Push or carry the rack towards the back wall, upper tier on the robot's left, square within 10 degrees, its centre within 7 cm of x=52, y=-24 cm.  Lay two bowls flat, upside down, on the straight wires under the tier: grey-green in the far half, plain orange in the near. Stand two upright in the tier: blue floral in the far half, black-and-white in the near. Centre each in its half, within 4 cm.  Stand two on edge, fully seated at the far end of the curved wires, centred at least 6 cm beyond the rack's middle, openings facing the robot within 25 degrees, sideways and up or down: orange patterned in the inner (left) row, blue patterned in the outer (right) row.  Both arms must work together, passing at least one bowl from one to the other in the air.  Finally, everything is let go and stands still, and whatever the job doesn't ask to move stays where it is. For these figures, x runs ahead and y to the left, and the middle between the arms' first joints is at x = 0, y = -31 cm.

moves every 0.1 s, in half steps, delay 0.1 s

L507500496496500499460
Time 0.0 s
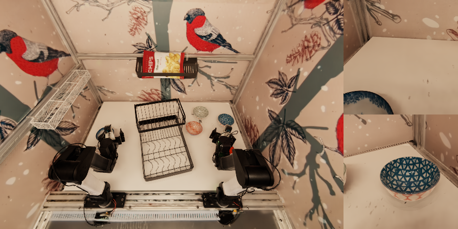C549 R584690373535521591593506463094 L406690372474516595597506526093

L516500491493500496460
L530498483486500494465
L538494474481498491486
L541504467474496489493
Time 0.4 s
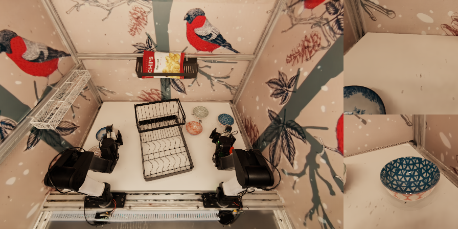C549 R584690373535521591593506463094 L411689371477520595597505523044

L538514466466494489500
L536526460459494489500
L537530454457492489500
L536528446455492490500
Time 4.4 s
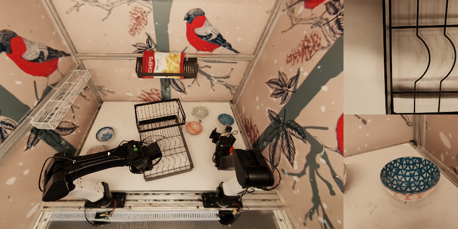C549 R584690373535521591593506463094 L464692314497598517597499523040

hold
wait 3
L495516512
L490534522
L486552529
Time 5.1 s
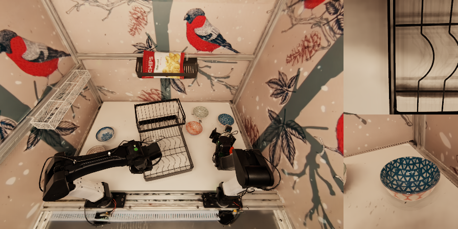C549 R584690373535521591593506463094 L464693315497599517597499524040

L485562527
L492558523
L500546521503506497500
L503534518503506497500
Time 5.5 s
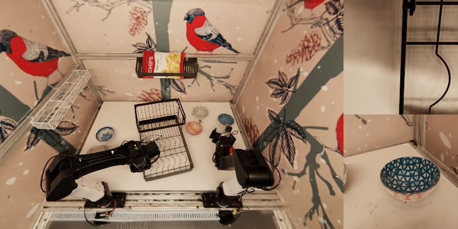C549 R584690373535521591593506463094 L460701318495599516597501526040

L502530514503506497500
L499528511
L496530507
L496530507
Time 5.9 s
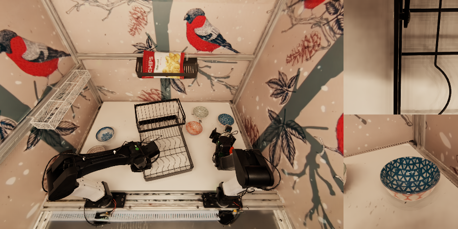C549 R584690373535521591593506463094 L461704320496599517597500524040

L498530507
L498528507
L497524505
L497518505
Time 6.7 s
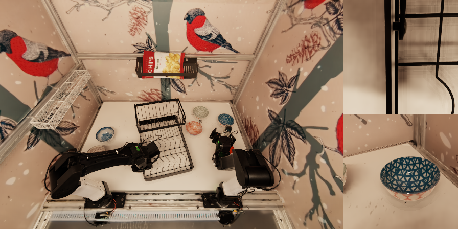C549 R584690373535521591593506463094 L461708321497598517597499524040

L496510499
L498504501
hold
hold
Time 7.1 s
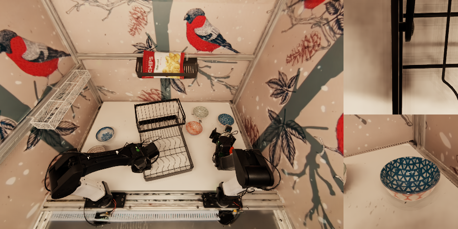C549 R584690373535521591593506463094 L460709321497598517597499523040

hold
hold
R500500500500500500460 L498500501500498500460
R500500500500500500460 L498500501500498500460
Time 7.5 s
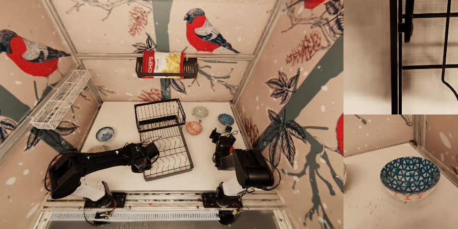C549 R584690373535521591593506463084 L460709321497598517597499523029

R500500500500500500466 L500500500500498500482
R500500500500500500486
R500500500500500500493
hold
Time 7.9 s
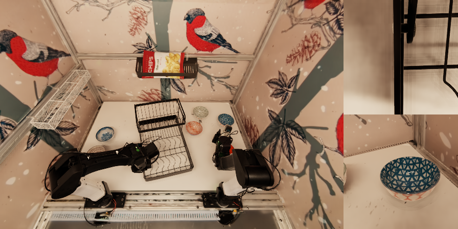C549 R584690373535521591593506463041 L460709321496598517597500523003

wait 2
L502490499499500504498
L504478501498500509498
L504474501499500511498
L502470501499498511498
L496474501498500509498
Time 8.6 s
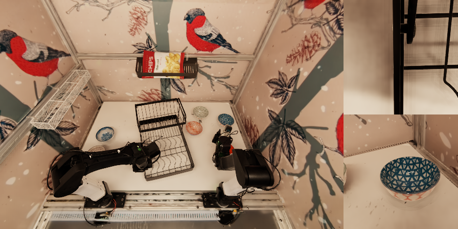C549 R584690373535521591593506463041 L461708321495599516597501524003

L494478500500500508498
R496498501496500501500 L489480513500488506498
R492496502492500502500 L485480527500474506498
R483492507487500506500 L481482541500462506498
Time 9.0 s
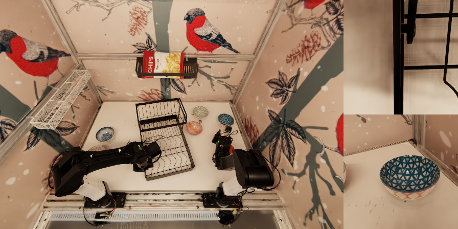C549 R584691373535523591593505463041 L462708322494599516597502524003

R474486512484500509500 L475482549500452506498
R464494512477502513500 L467482551500444506498
R461510509468504513500 L464482550500438506498
R457522504461506515500 L462480550502438508498
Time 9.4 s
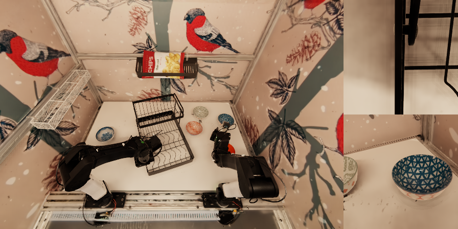C549 R578687376531531590594507465041 L462708330493599513592502538003

R458526500458508514500 L462480548502440508498
R455522496456508515500 L462478550501444510498
R454520492456510515500 L463478552501446510498
R452520491454510513500 L467478553501446510498
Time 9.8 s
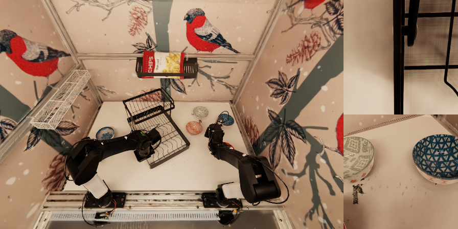C549 R570688379528546584593508465041 L461708337491599511584502554003

R451526487451510512500 L467478551501448510498
R451530483449510511500 L469478551501450512498
R450528479449510511500 L467478553501452512498
R450524477449510511500 L469476553501456512498
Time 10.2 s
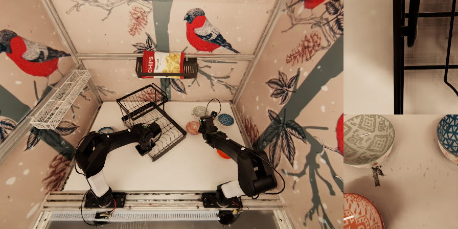C549 R559688381524563574593508463041 L461708346490599509574501567003

R447522474449510512500 L470476554501458512498
R444522470448508513500 L472476554499462513498
R445524468449508512500 L473476551499464513498
R465522466459506508500 L470476534499470513498
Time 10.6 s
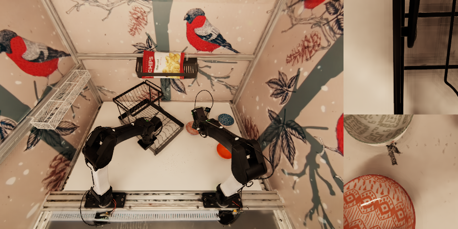C549 R547688382519580557591507460041 L463708356489599507564501577003

R471524465462506505500 L467482514501476512498
R475524465466506504500 L464486498503480512498
R472520475470504504500 L465488493503482512498
R474518476472504504500 L465492493505482509498
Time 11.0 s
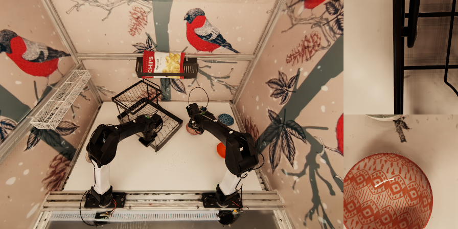C549 R543689381517587547590505457041 L463709359490599507562501578003

R485514475478504502500 L464488492503482510498
R488512479482502501500 L462490492503484510498
R490512478482502501500 L462492492503484510498
R487512483482502501500 L462494492505484509498
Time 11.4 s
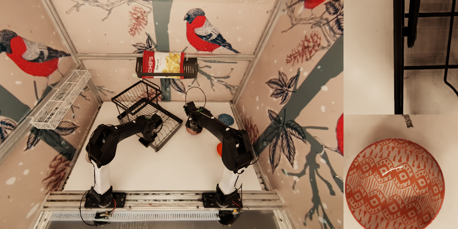C549 R539691380515590540590504456041 L463709359490599508562500579003

R485514484482502501500 L464496492505484509498
R485514484481502499500 L465500493507484508498
R491512482485502498500 L468500497505484509498
R497510482489502497500 L470500498505484509498
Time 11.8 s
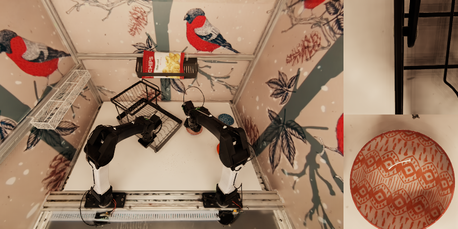C549 R537692380513593535590504456041 L462709358491599509562499579003

R503508480491502496500 L471498500505484509498
R503506482491502496500 L471498500505484509498
R503506482491500496500 L471498500505484509498
R503506482491500496500 L471500500503484510498
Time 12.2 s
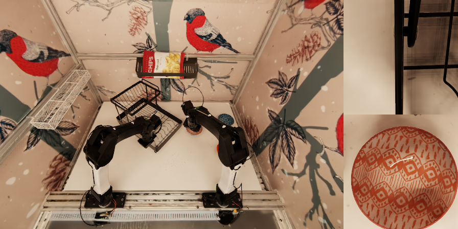C549 R536692380513593534589503455041 L462709357491599509562498579003

R502504487493500498500 L471498500503484510498
R502502493 L471498500505484509498
R501502498 L471498500505484509498
L473498500503484510498
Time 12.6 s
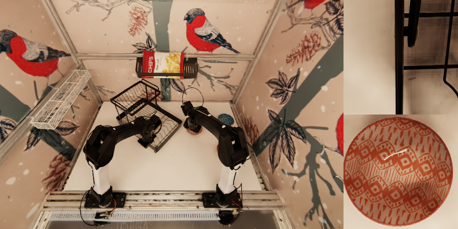C549 R536692378514594531589501455041 L462709357491599509561498579003

L475498501503486510498
L478498502502488508498
L478498504502490508498
L483498505502492508498
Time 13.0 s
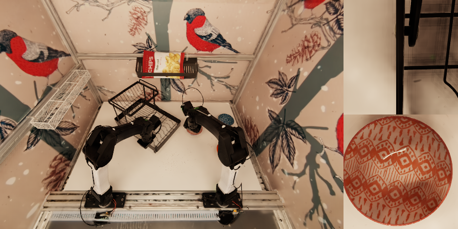C549 R537693378515594531590501455041 L461709357489599509558499581003

L485498504502496508498
L487498506504498505498
L489498505
L492498507
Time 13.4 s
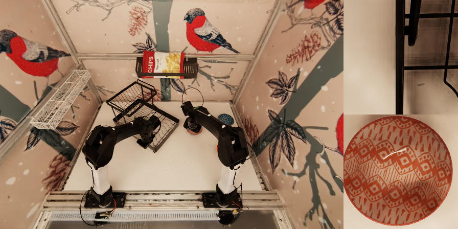C549 R536693378515594531590501455041 L460709357488599509556499583003

L492498507
L492498507
L492498507
L493498506
L493498506
L495498506
L497498505
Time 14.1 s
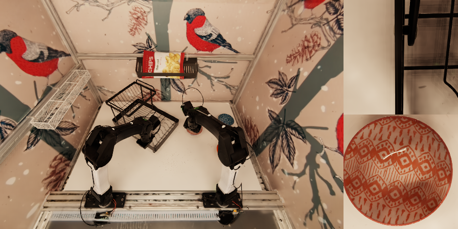C549 R536693378515594531590501455041 L459709357487599509556500583003

L499498504
L501498504
L501498504
L501498504
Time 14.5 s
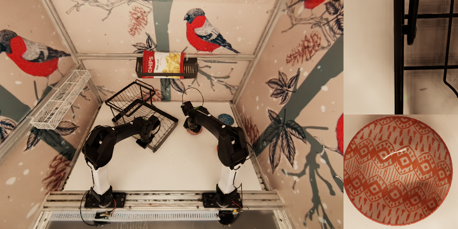C549 R536693378515594531590501455041 L459709357487599509556500583003

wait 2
L503498503
L503500503
L503498503
L503498503500500500532
L503500503500500500532
L513502496496504493522
L540506480489512482500
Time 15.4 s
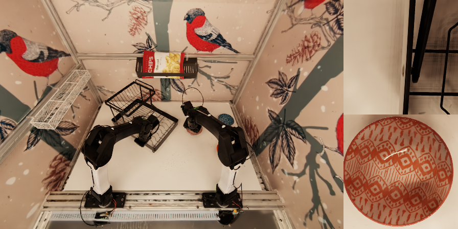C549 R536693378514594531589501455041 L453708360477596515551499586033

L547508476486512479500
L545508477486512479500
L543502477486510479500
L538496481486508481500
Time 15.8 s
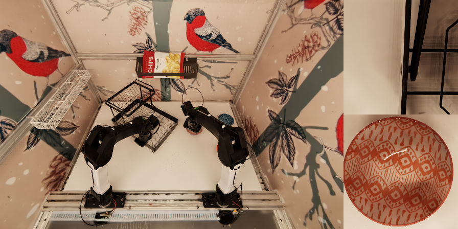C549 R536693378514594531589501455041 L454708360478596515553499585033

L535478484489504482500
L530462483490502486500
R478498502500502500500 L528446475490502486500
R458496506 L528434467490502486500
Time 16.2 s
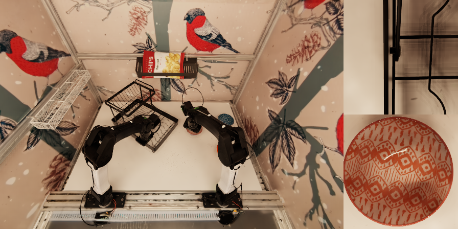C549 R536693378514594531589501455041 L457705360481597515555498584033

R432494509500506500500 L526426459494504485500
R420496504498508499500 L525420455497506482500
R425496501497512497500 L522422454497506482500
R433498499496514495500 L501446452499510482500
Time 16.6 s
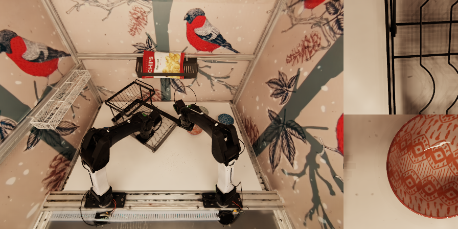C549 R523692381511594532590504456041 L459695358483597517558496581033

R436496495496516495500 L483472449499514482500
R441496496496516495500 L469492444497516482500
R441484490498516494500 L461496453500520479500
R444474485498516494500 L453492466506522477500
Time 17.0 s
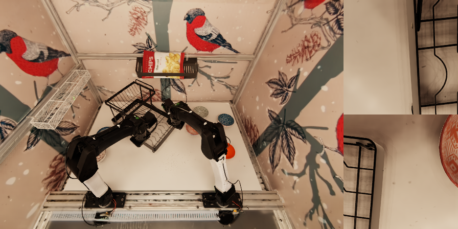C549 R509691384511594532588506453041 L454690351486597521562492578033

R458472483500514494500 L459490474506522477500
R477510486495514491500 L462488476508524477500
R496554487492514486500 L465492479508528477500
R504578491489514484500 L466498475506526477500
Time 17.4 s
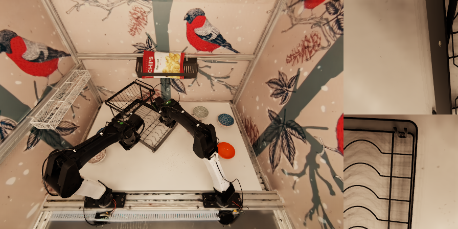C549 R498687383510594533586509449041 L442688346492596526567486573033

R510578499492510486500 L475496478507526479500
R513562502497506488500 L489496484507526479500
R514548506500504492500 L499500488505524482500
R513542511502504493500 L504500491505520482500
